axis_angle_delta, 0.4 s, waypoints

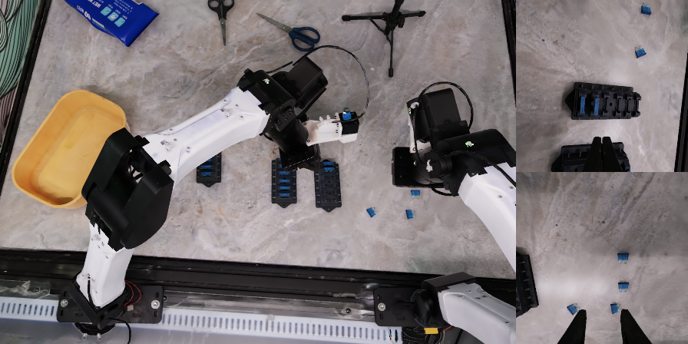R 241 -263 104, 25 -5 -97, -4 -100 4, 30. L 263 -88 73, -22 -46 -86, -95 -11 30, 0. Camera -2 -5 845, 31 3 -95, 1 -100 -3

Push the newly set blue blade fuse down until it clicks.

right position: -0.2 -0.7 0.2; rotation: 0.05 0.99 0.14 15.6; gripper: 2.9
left position: -3.6 1.0 2.0; rotation: 0.34 -0.93 -0.11 24.8
